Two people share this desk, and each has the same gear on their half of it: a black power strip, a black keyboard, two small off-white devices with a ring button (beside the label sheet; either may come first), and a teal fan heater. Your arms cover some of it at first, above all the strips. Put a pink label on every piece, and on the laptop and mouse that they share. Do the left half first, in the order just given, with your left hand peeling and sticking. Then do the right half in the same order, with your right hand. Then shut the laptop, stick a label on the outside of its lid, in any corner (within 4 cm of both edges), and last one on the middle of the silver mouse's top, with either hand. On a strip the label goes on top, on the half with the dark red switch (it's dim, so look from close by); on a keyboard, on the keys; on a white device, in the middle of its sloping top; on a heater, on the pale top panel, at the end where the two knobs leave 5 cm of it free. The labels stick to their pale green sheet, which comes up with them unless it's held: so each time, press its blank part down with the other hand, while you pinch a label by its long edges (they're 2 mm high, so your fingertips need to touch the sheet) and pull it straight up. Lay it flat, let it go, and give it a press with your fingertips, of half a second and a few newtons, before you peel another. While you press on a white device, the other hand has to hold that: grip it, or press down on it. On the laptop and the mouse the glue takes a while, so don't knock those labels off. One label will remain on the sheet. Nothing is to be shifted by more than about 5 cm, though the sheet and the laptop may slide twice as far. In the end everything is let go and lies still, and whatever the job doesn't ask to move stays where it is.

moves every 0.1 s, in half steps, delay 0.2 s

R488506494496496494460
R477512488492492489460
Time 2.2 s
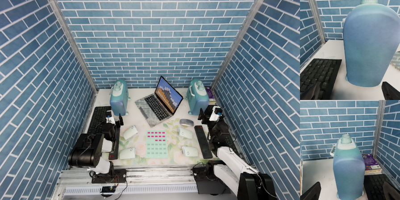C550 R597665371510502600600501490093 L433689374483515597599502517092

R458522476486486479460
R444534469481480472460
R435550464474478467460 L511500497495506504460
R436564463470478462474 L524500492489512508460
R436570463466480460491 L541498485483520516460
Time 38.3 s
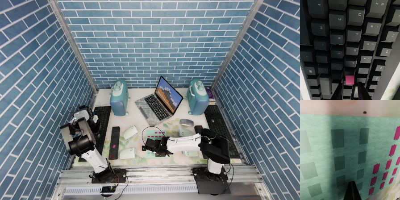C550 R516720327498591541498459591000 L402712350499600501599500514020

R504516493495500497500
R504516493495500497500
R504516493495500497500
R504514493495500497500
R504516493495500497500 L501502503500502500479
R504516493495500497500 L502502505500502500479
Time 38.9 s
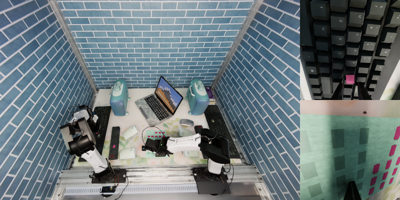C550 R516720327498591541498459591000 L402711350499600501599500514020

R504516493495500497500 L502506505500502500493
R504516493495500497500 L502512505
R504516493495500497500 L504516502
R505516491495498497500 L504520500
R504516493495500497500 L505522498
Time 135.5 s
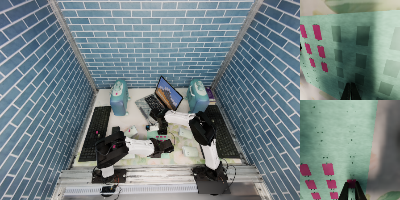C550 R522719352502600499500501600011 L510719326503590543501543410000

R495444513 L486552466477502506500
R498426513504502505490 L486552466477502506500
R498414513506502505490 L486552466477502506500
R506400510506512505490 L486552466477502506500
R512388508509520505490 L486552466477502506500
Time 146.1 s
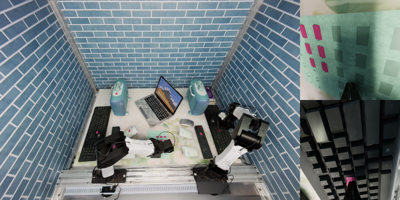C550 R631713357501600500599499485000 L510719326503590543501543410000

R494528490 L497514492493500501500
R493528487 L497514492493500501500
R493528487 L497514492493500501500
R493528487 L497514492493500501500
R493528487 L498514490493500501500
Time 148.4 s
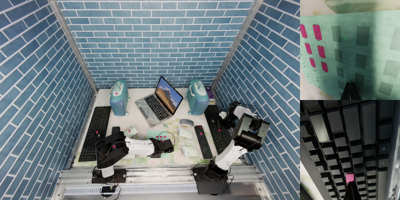C550 R632709358501600499599499485000 L510719326503590543501543410000

R430450471502466501500 L497514492493500501500
R420464463500464500500 L497514492493500501500
R416478454496462503500 L497514492493500501500
R414486453496462503525 L497514492493500501500
R417486455497464501525 L497514492493500501500
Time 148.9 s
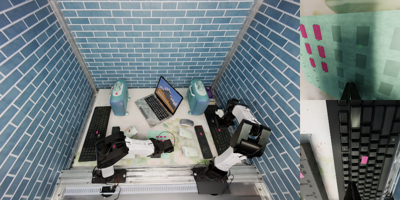C550 R620699354502600502600498506000 L510719326503590543501543410000

R416486457497464501518 L498514490493500501500
R418486458497464501500 L498514490493500501500
R421488457497466501500 L497514492493500501500
R423490454497466501500 L497514492493500501500
R423490454497466501500 L497514492493500501500
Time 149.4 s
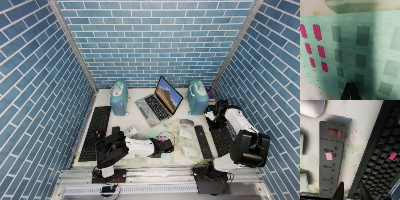C550 R605696348502600502596498528024 L510719326503590543501543410000

R422490455497468501500 L497514492493500501500
R422492460497468501500 L497514492493500501500
R421494462496470500500 L497514492493500501500
R421498466496470500500 L497514492493500501500
R421500471496472498500 L497514492493500501500
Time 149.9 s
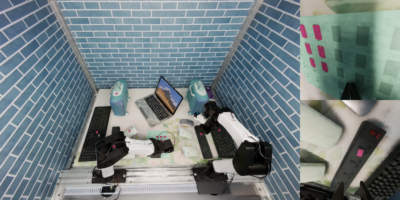C550 R587693342501600502584498554024 L510719326503590543501543410000

R422502480498474499500 L497514492493500501500
R421502487500474500500 L498514490493500501500
R422504498500474500500 L498514490493500501500
R419502508500474500500 L497514492493500501500
R418504514502474501500 L497514492493500501500
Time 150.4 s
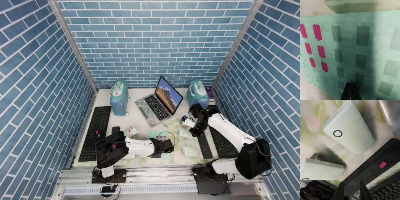C550 R570693337502600500568499573024 L510719326503590543501543410000

R417504518504472502500 L497514492493500501500
R416506520504472502500 L497514492493500501500
R415506521504470502500 L497514492493500501500
R415506521503470504500 L497514492493500501500
R414508519503468504500 L497514492493500501500
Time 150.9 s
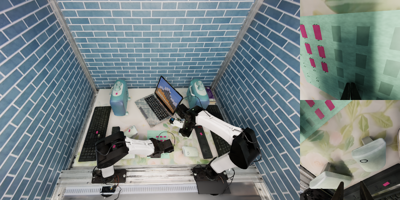C550 R554695340503600499551499586024 L510719326503590543501543410000

R415512517503466504500 L497514492493500501500
R415518517503466504500 L498514490493500501500
R420532515503464504500 L498514490493500501500
R427544514503464504500 L497514492493500501500
R440558512503464504500 L497514492493500501500
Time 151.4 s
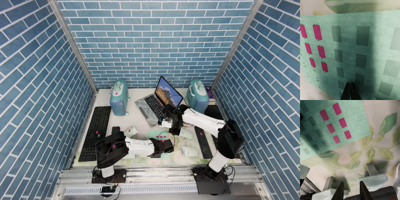C550 R539697342503600500533499594024 L510719326503590543501543410000

R447564511503464504500 L497514492493500501500
R463546510503474504500 L497514492493500501500
R474546507502476505500 L497514492493500501500
R483548502503476504500 L497514492493500501500
R489544499501480503500 L497514492493500501500
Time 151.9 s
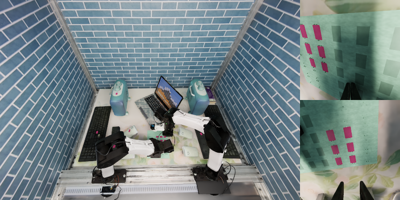C550 R530707345503600500513499599024 L510719326503590543501543410000

R494546495497482501500 L497514492493500501500
R494542495499484502500 L497514492493500501500
R496534494499488502500 L497514492493500501500
R498534490497492501500 L498514490493500501500
R497532492 L498514490493500501500
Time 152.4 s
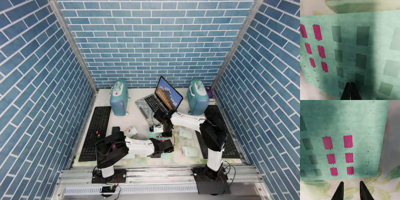C550 R529713345501600502502498600024 L510719326503590543501543410000

R498532490 L497514492493500501500
R501532489 L497514492493500501500
R501532489 L497514492493500501500
R501532489 L497514492493500501500
R501532489 L497514492493500501500
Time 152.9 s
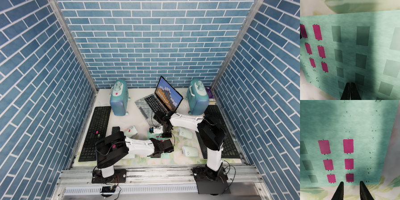C550 R529717346501600502501498600024 L510719326503590543501543410000

R502526487 L497514492493500501500
R501520489 L497514492493500501500
R502516487 L497514492493500501500
R502516487 L497514492493500501500
R502516487 L498514490493500501500
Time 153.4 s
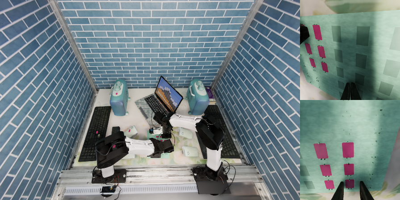C550 R528719346501600502501498600024 L510719326503590543501543410000

R503516486 L498514490493500501500
R502514487 L497514492493500501500
R501512489 L497514492493500501500
R501510489 L497514492493500501500
R502510487 L497514492493500501500
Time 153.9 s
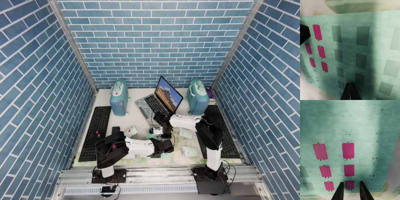C550 R528719346501600502501498600024 L510719326503590543501543410000

R504510488 L497514492493500501500
R504510488 L497514492493500501500
R502510487 L497514492493500501500
R502510487 L497514492493500501500
R502510487 L498514490493500501500
R501510489 L498514490493500501500
R502510487 L497514492493500501500
R501510489496498498494 L497520487490500502500
R501512489496498498494 L496528482487502503500
R503512490496498498490 L495532479485502503500
R504512493498500499494 L494536477485502503500
R504512493498500499483 L491540473482502504500
R505512496498500499486 L490544470479502505500
R503502504498500499490 L490548468478502504500
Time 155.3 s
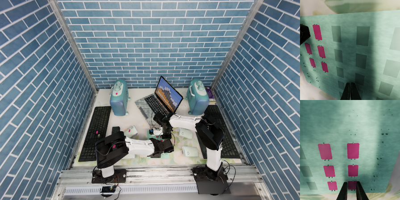C550 R528719345501600501500499600011 L510719326503590543501543410000

R499494511499500497490 L489552465477502506500
R498484513498500499490 L489552465477502506500
R494476515 L489552465477502506500
R495462513 L489552465477502506500
R494446512 L489552465477502506500
R495432511 L489552465477502506500
